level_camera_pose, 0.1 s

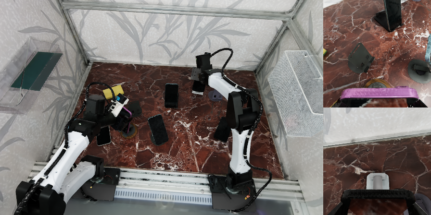R 240 765 726, 16 69 71, 97 1 -22, 72. L -160 732 437, 50 64 58, 76 -1 -65, 72. Camera 898, 1 84 55, 100 -1 0
R560691431516569571597501478072 L460683359550564558576499435072

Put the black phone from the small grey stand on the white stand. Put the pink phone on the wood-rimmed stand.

R560690431516569571597501477031 L460683360549564559577500436031
